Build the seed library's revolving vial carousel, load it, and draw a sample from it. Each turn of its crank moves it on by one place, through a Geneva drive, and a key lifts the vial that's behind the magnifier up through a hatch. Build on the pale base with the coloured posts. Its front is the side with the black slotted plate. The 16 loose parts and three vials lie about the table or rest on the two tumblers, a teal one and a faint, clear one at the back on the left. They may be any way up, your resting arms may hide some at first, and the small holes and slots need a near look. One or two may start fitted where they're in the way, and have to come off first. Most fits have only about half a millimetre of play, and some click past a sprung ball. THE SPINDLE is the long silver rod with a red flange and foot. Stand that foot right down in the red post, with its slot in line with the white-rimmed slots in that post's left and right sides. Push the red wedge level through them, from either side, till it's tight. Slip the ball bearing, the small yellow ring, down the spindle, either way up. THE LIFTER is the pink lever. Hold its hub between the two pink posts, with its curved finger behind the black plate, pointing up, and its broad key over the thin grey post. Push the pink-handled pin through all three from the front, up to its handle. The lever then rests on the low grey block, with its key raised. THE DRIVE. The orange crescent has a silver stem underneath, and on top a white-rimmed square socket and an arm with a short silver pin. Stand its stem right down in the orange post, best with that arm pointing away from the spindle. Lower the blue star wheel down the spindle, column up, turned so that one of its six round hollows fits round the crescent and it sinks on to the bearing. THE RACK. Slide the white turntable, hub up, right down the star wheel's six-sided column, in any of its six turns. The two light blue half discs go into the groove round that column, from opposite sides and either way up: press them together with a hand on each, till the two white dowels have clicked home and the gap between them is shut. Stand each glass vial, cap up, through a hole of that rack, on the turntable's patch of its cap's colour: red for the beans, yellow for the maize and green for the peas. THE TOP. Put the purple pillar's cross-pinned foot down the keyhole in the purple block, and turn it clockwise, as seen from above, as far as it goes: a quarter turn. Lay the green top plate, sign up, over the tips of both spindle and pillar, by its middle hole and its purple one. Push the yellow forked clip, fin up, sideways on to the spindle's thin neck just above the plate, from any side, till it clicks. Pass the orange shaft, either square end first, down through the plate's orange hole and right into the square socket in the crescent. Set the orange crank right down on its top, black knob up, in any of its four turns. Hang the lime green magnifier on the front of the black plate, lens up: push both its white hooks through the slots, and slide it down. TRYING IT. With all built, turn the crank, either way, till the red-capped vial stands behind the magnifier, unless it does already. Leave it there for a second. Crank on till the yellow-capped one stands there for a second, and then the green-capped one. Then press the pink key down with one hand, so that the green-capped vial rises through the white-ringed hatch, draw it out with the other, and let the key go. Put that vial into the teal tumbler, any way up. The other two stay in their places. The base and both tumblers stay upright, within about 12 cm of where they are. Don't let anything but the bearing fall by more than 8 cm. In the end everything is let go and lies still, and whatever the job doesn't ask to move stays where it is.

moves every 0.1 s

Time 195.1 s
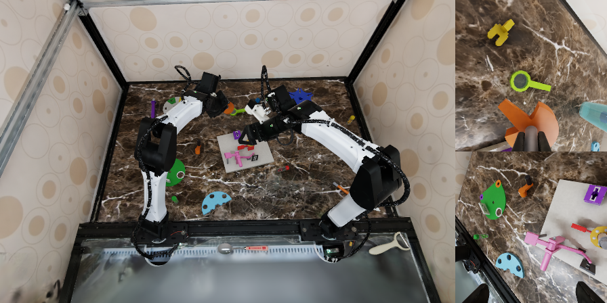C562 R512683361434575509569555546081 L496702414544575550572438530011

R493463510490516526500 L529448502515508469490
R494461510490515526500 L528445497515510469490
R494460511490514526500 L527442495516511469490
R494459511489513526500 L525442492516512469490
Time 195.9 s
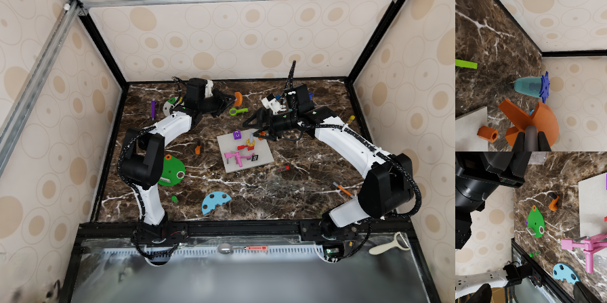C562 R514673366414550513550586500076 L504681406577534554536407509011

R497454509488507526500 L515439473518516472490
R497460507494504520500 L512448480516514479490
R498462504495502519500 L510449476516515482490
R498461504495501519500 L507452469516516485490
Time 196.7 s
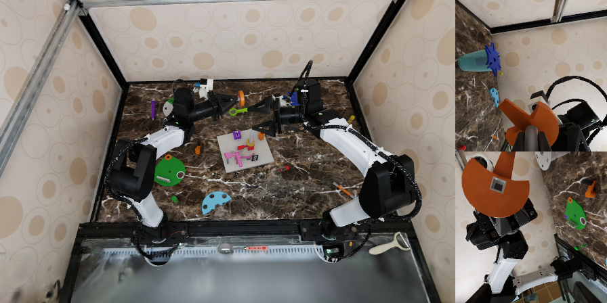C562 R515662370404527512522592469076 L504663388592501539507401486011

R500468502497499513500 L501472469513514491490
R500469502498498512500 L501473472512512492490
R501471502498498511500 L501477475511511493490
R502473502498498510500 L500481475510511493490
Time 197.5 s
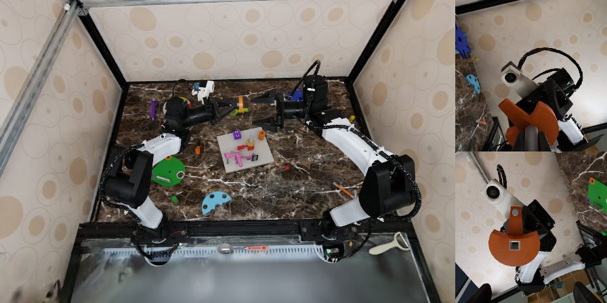C562 R516655371402516509510589455076 L503655377596488525494403476011

R501485503503498505495 L501490488506506497490
R501486503502498505500 L500491487506506497490
R501486504502498505500 L500490486506506497490
R500485504503498505500 L500490486506506497490
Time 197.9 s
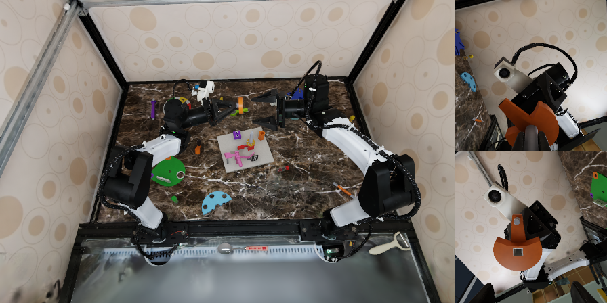C562 R516653371401513507508587451072 L503653374597485522491404474011

R500486504504499505500 L500492489506505497490
R500486504505499504500 L501494492505504498490
R500487503506499503500 L501496494504504499490
R500489503506499503500 L501497496504503499490
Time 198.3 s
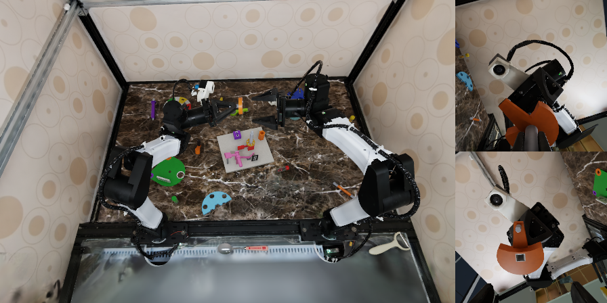C562 R516653371401512507507586450072 L503652373597484520490404472012

R500489503506499503500 L501497496504503499490
R500489503507499503500 L501497496504503499490
R500491503506499502500 L501498497503502499490
R500493502505500502500
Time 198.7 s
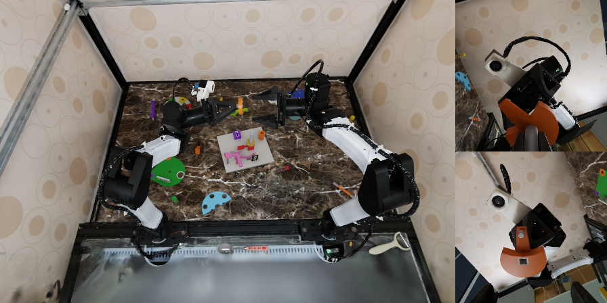C562 R516651372401510506506588452072 L503650371597482517488406469012

R500494502503500501500 L501502501
R500495501 L501503502
R500497501 L501504503
R500498501 L501505503
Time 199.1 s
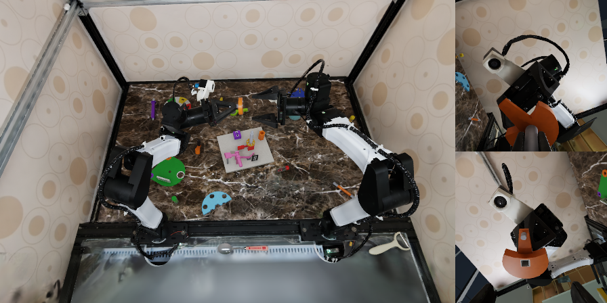C562 R516651372401509506505589454072 L503650371597482517488406468012

R500498501 L501504503
R500498501 L501502502
hold
hold
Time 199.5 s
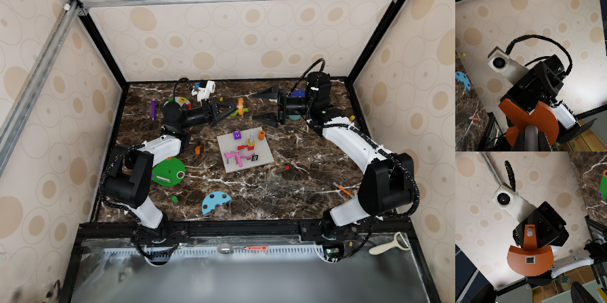C562 R516650372401509506505589454072 L503651371597482517488406469012

hold
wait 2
R490501501
R483501501500499500500
R479501503
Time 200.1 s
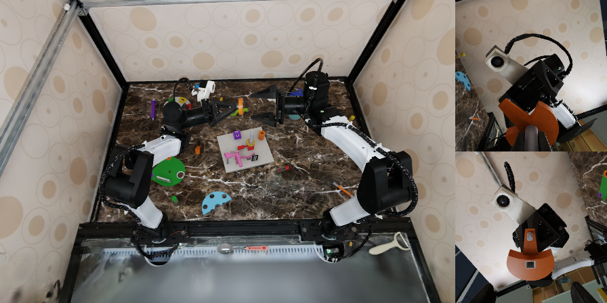C562 R514650373401509506506589454072 L503651371597482517488406469012

R479500502
R482498502
R486497502
R488497503
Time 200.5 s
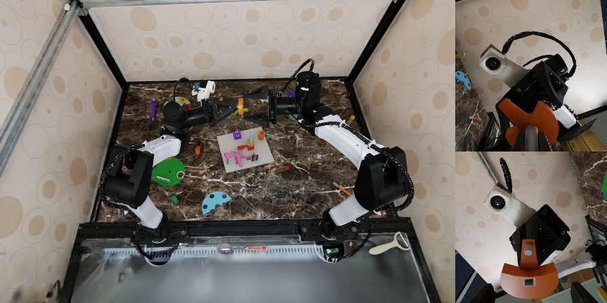C562 R509651373401509504506588454072 L503651372597482517488406469012

R490498503
R489499502
R489499501
R489498501
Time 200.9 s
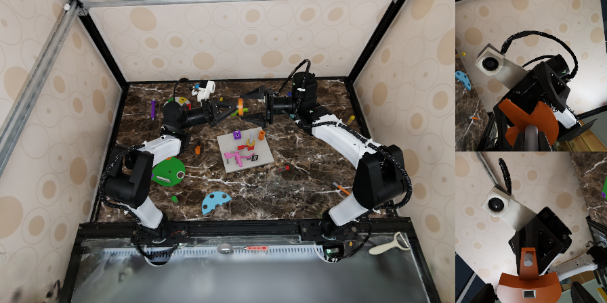C562 R506651373401510505506588454072 L503651372597482517488405470012

R492497502
R495497502
R496497501
R497498500
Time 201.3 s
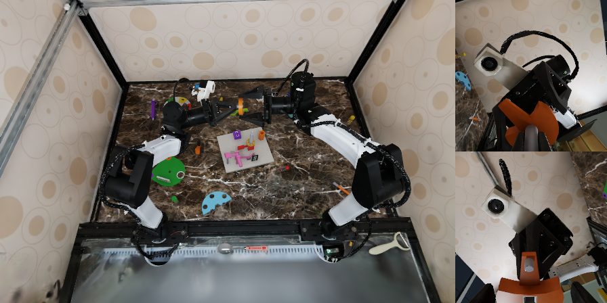C562 R505651373401510505506588454072 L503651372597482517488406470012

R497498500
R497498500
R498499500
hold
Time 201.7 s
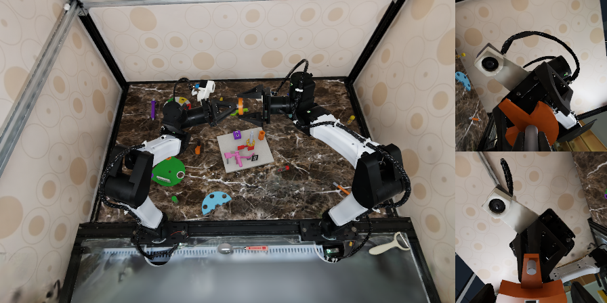C562 R505651374401509506505589454072 L503651372597482517488406469012

hold
hold
R500500500500500500460
R500500499500500500460
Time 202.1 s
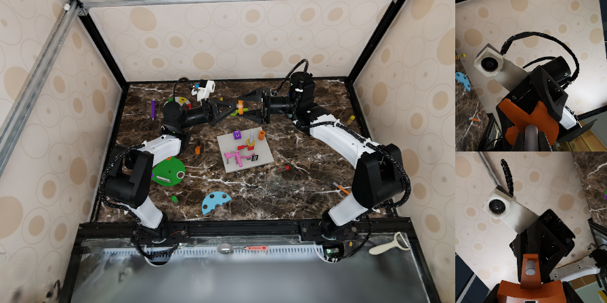C562 R505651374401509506505589454053 L503651372597482517488406469012

R500500499500500500460
R500500499500500500460
R500500499500500500460
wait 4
L500501499500501500516
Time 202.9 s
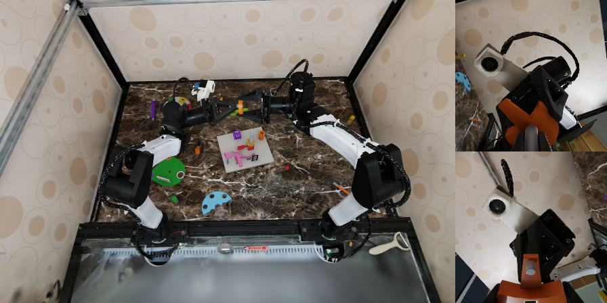C562 R505651374401509506505589454053 L503651372597482517488406469012

L500501499500501500516
L500501499500501500513
hold
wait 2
L492501497
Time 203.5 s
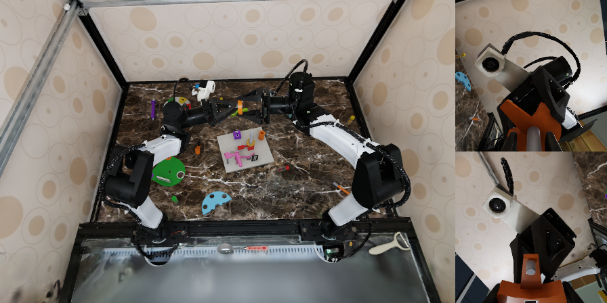C562 R504651373401509506505589454053 L503651372597482517488406469026

L484502496
L477505496
L476507494
L480508491
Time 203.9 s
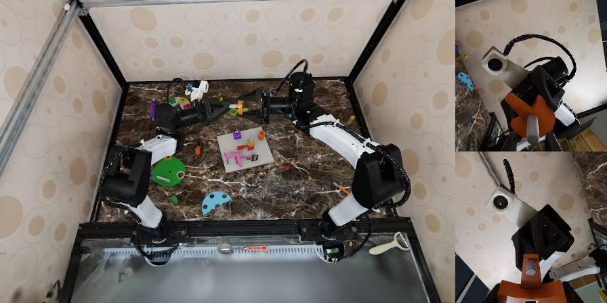C562 R504651373401509506505589454053 L497652372597482518488406468026

L484506490
L487504491
L488503492
L489503492
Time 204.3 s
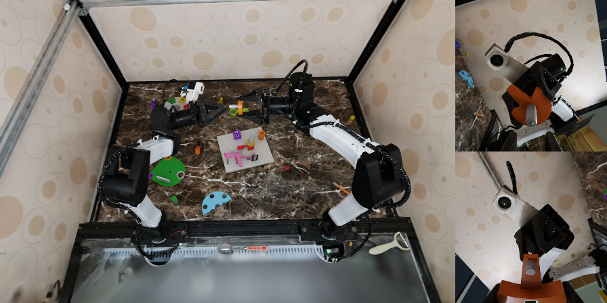C562 R504651373401509506505589454053 L493653371597481517487406468026

L489504493
L489504493
L491504494
L494504494
